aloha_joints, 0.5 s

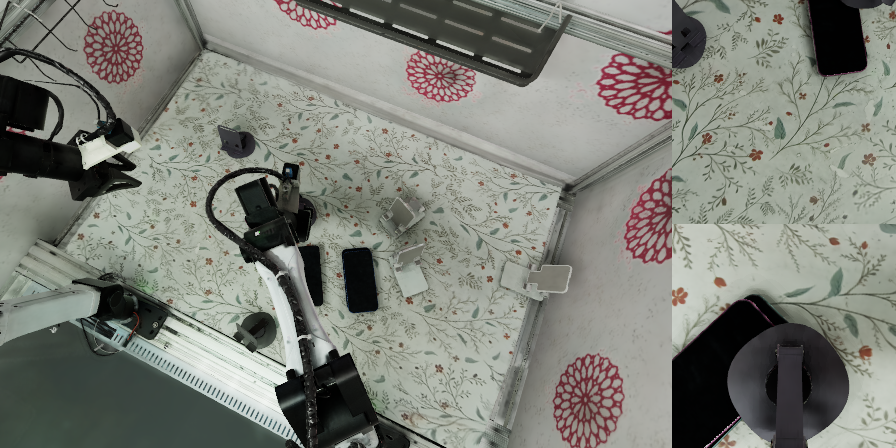R joints 48 113 92 -43 15 31, 349 28 130, 51 14 -85, 24 -97 -2, 58. L joints 13 73 84 -81 24 50, 251 295 273, 39 -32 -86, -66 -75 -2, 31. Camera 161 -170 853, 27 13 -95, 43 -90 0
[0.226, 1.273, 1.459, -1.422, 0.410, 0.876, 0.34, 0.842, 1.974, 1.598, -0.752, 0.271, 0.548, 0.62]

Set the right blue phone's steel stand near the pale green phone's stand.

[0.226, 1.273, 1.459, -1.422, 0.410, 0.876, 0.35, 1.040, 1.904, 1.611, -0.836, 0.358, 0.627, 0.46]
